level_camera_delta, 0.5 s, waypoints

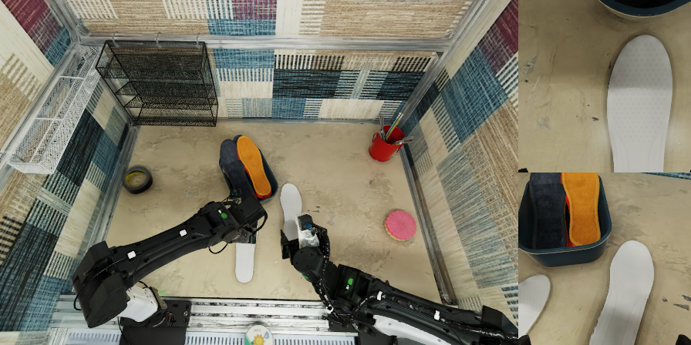R 104 752 234, -24 47 85, 96 0 27, 85. L -83 794 246, -2 96 27, 100 4 -7, 92. Camera 910, -1 87 49, 100 1 0

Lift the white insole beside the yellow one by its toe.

R509499496501504498501 L524495502503499496501
